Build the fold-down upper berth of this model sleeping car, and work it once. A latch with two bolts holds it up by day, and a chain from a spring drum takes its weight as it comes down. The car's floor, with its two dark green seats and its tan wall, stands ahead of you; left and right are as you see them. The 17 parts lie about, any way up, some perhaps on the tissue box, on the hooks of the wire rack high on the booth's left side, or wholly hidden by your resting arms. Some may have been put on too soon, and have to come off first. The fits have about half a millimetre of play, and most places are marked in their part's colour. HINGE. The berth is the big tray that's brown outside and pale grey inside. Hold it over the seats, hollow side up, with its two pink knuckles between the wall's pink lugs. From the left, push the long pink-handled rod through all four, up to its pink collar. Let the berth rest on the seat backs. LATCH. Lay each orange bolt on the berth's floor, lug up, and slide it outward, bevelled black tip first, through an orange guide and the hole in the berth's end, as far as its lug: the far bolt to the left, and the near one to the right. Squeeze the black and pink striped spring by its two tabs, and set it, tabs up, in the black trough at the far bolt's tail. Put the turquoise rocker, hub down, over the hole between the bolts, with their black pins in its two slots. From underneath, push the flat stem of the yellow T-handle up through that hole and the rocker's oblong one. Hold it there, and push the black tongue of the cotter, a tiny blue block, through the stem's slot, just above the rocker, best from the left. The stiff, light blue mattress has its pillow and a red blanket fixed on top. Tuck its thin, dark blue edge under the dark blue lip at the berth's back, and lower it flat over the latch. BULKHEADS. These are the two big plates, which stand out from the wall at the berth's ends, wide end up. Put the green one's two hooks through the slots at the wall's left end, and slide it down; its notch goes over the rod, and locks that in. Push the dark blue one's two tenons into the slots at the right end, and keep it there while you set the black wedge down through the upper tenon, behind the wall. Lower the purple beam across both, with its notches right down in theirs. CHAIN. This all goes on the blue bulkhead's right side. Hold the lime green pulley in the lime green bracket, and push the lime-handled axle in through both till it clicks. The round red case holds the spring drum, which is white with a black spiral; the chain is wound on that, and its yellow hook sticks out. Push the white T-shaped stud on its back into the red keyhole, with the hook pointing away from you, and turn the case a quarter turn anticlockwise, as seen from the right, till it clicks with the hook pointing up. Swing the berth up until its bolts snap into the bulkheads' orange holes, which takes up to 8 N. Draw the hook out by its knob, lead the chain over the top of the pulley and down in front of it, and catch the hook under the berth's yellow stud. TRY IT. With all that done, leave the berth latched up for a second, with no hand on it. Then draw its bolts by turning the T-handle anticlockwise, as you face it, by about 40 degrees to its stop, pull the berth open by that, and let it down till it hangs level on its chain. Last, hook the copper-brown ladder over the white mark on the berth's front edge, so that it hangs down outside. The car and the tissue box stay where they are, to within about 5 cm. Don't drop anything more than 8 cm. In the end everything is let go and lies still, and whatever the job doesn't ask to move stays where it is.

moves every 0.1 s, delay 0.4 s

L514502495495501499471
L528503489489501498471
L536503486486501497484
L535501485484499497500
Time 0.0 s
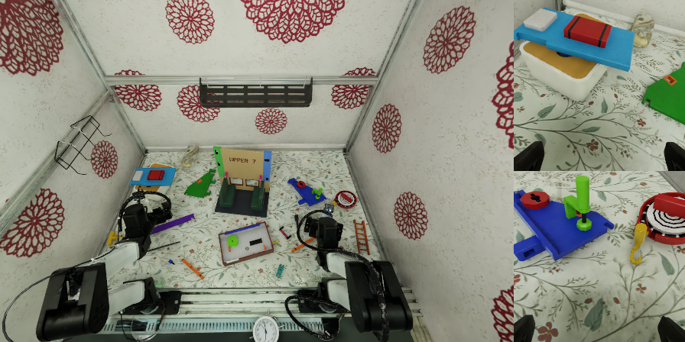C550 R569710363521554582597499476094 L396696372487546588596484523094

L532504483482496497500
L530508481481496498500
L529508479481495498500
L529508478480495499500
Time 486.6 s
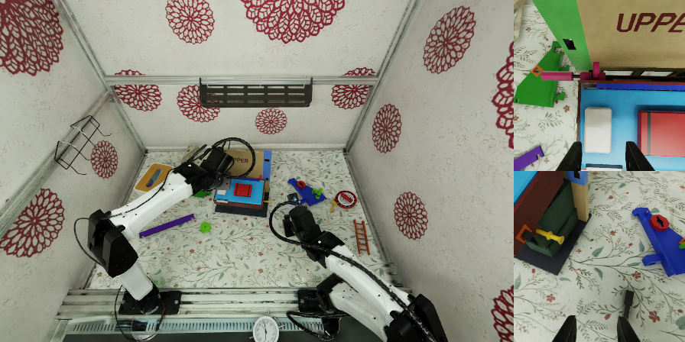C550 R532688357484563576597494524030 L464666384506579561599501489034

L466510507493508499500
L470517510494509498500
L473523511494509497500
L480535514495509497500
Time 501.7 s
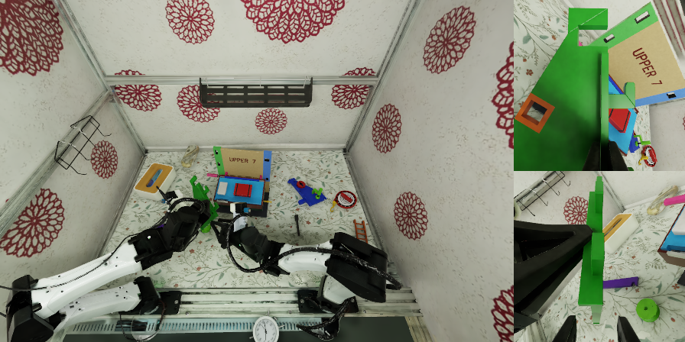C550 R464672342422515561555561556030 L456662356522539589562423518006

hold
hold
hold
R493502504
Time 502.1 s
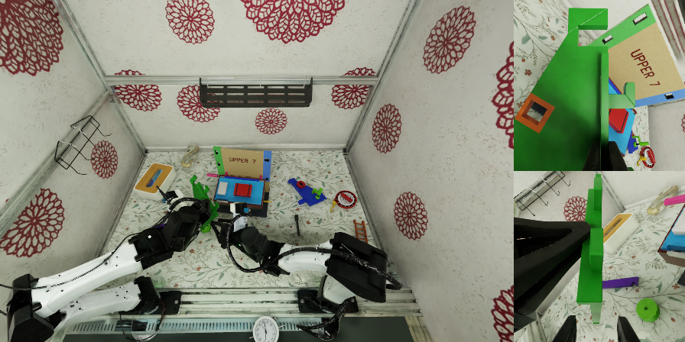C550 R464672342422515561555561556030 L457662356522539590561423518006

R487504507499499499500
R488504506
R490502507
R492502507
R493501507
R494501507
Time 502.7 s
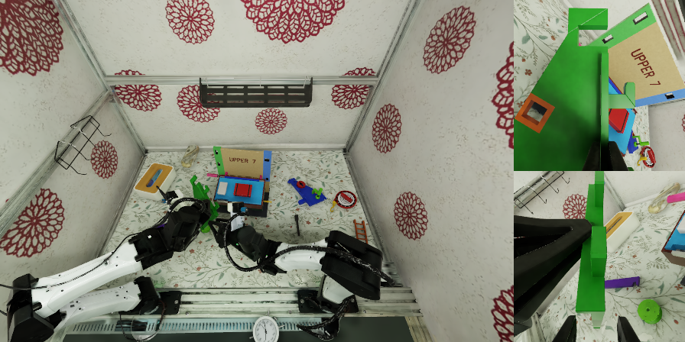C550 R461673343422516560556561556030 L457662356522539590561423518006

R495499508
R496499509
R496499509
R497499510
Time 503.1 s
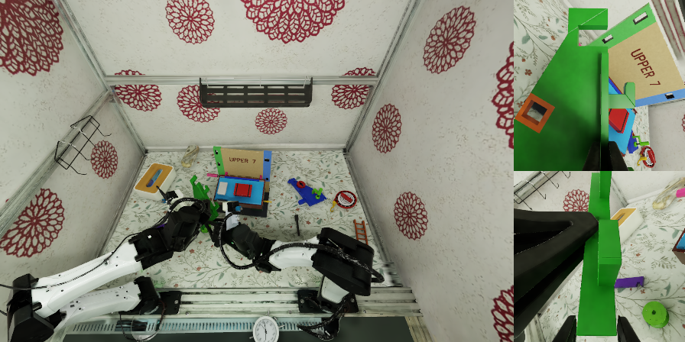C550 R457674344421517559555561557030 L457662356522539590561423518006

R497499510
R499499509
R501499508
R503498507
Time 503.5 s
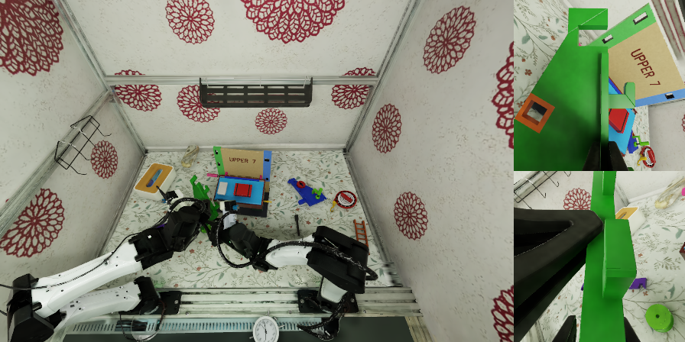C550 R455675344421517558555561557030 L457662356522539590561423518006

R503498506
R503498506
R503498506
R503499505
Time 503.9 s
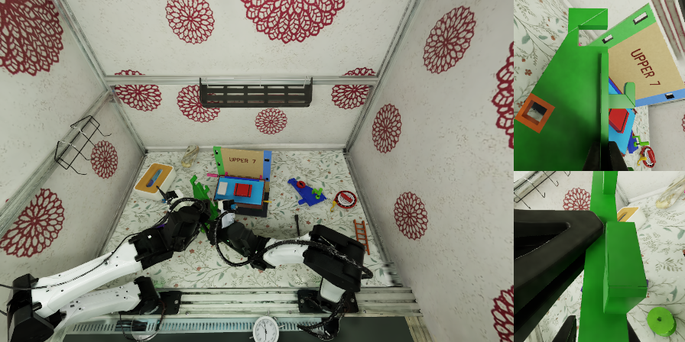C550 R454675345421517558555561557030 L457662356522539590561423518006

R502499503
hold
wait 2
R500501500500500499470
R500501500500500499470
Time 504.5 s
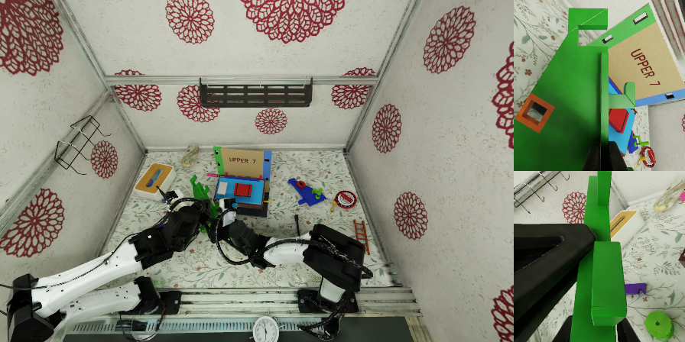C550 R454675347421516559555562556030 L457662356522539590561423518006

R500501500500500499488
R499499498500499500493
R499499499500499500493
R499500499500499500493
hold
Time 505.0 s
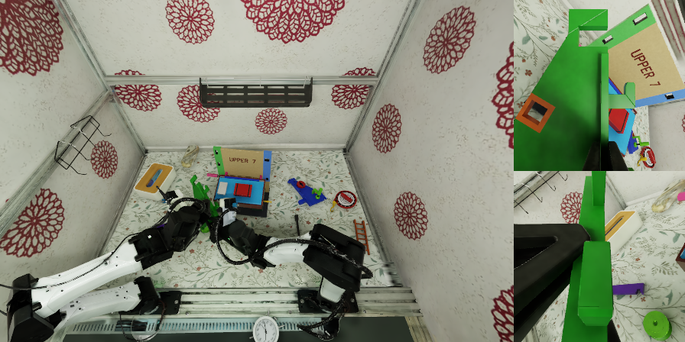C550 R455675347422517560556561556008 L456662356522539590562423518006

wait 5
L500500500500500500521
L500500500500500500521
L500500500500500500516
R501498501 L499503499
R501497502 L499504499
R501497502 L499504499
R501497502 L497500491
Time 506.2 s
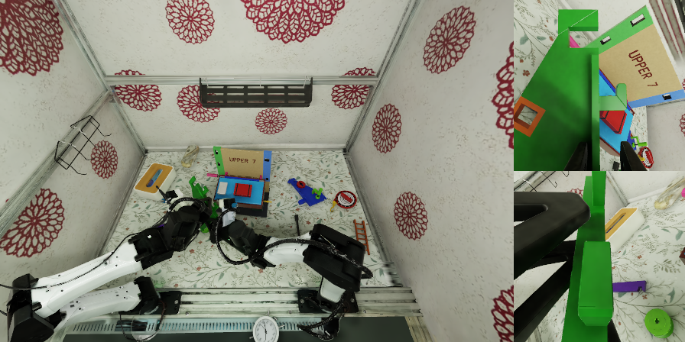C550 R454675347420518558555561557008 L457661356522538590561423518025

R501497502 L496498485
R501497501 L493495481
R501497501 L490496488
R501498501 L489497491499496500500
R501498501 L489499492499496501500
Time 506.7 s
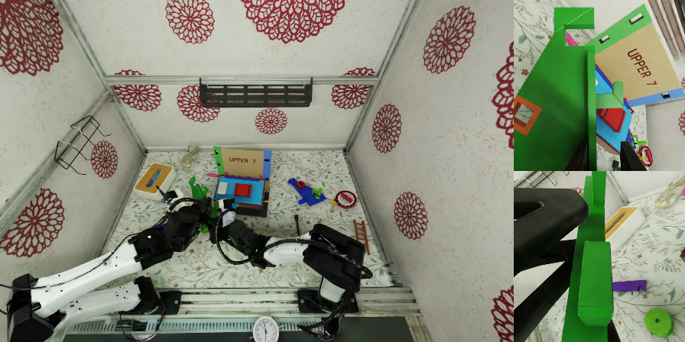C550 R454675346420518558555561557008 L457661355523538590561423517025

R501498501 L491499491499496501500
R500498501 L491497491499496501500
R500498500 L490497492499496501500
R500498500 L489498493499496501500
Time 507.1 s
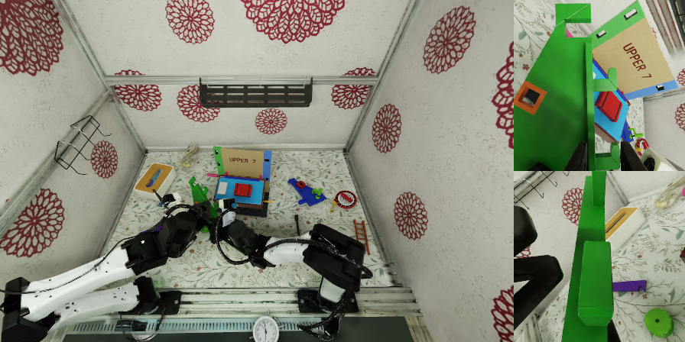C550 R454675347420518558555561557008 L457659351525538589561423516026

R500498500 L489498493499496500500
L491500496500496501500
L492500498500496501500
L492501500500496501500
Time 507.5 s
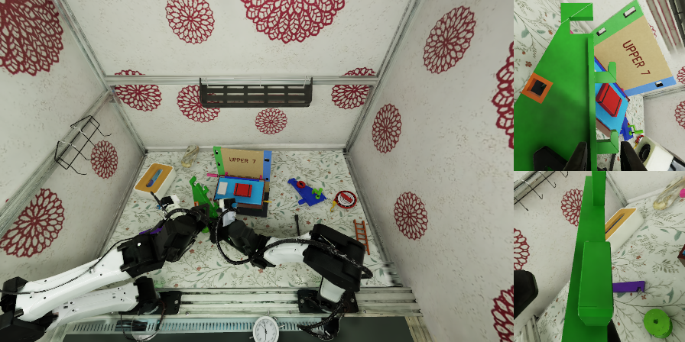C550 R454675347421518559555561556008 L457657347525538589561423516026

L493501500500497501500
L494501500500497500500
L494501500500497500500
L495501500
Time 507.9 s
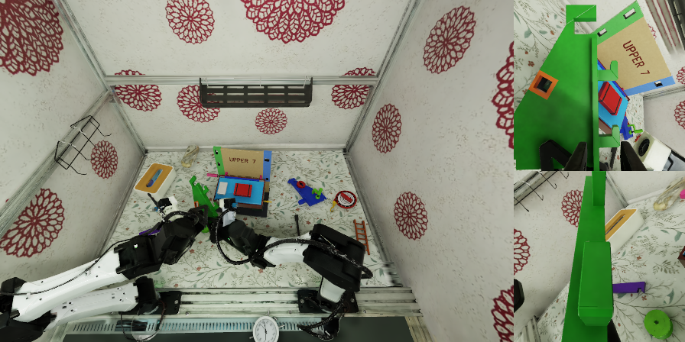C550 R454675347421517559555561556008 L456657346525538589561423516026

L496501500
L498501500
hold
hold
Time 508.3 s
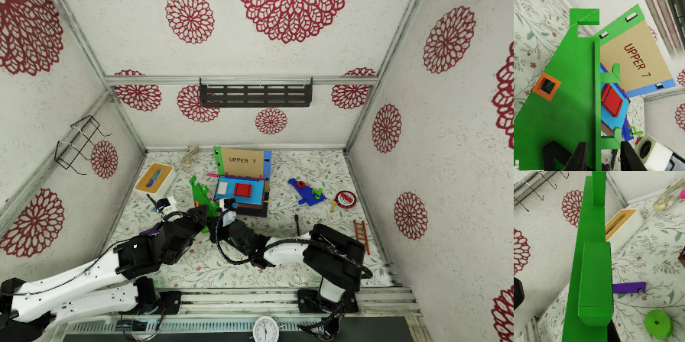C550 R454675347421517559555561556008 L455657346523538589561423517026

hold
hold
R507496496493498497493
R515493492486497493493
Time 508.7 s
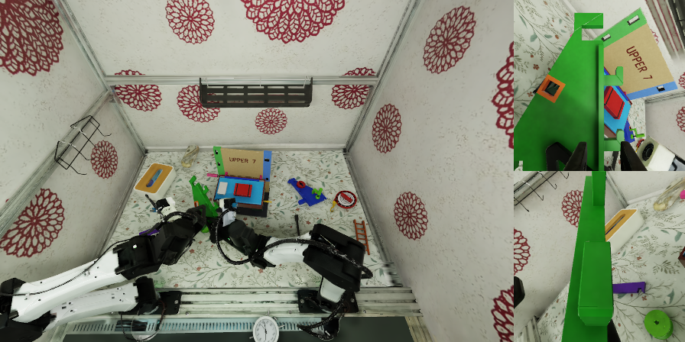C550 R454675347421517559555561556008 L454657346522538590561423518026

R521488487479497491493
R523486484475497490493
R524495480472497488493
R526508477469498485493
R527516476467499484493
R528516476466499484493
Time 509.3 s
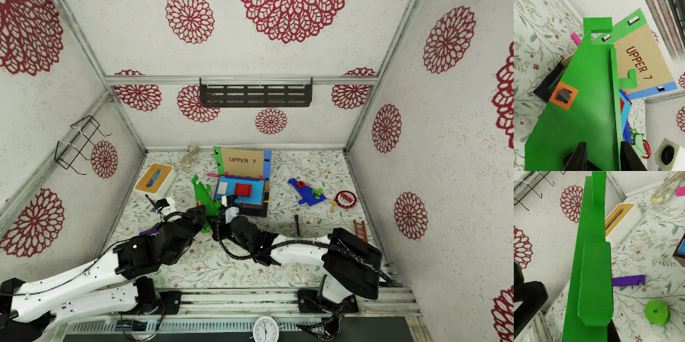C550 R458668345421524556556565552008 L454657346522538590561423518026

R529512478467501486493 L504512491503503507517
R530509478467502487493 L508524483506506513517
R524511482474501490493 L506524485505505513508
R524511483474502490492 L503524487507503516500
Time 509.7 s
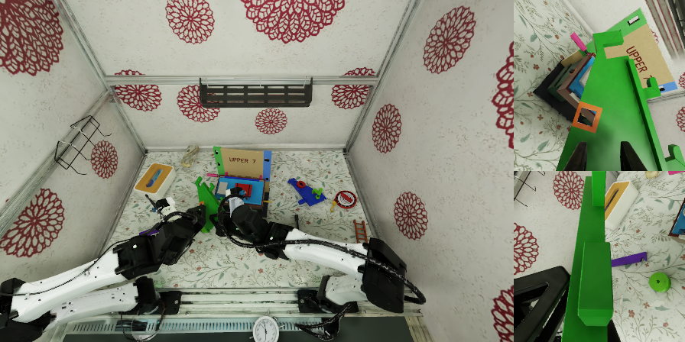C550 R463662340421541547559572537008 L454657346522538590561423518026

R525511484473502490493 L503520488510503517500
R526506486471504491493 L506525485512505521500
R525505487470504492493 L506527486512506523500
R525511488468505492493 L506521490513505523500
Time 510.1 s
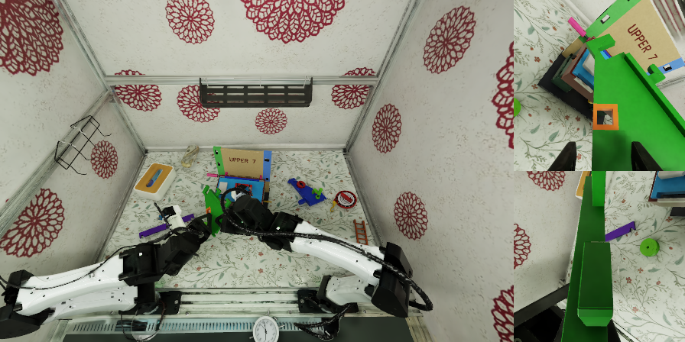C550 R469660336426557536565574518008 L457663341525538589569428511042

R522511489467505493493 L507521490512506524500
R521514494467505493493 L506517492513506524500
R522519497466505493493 L506514494513507524500
R523527505466505493493 L506511495514507524500
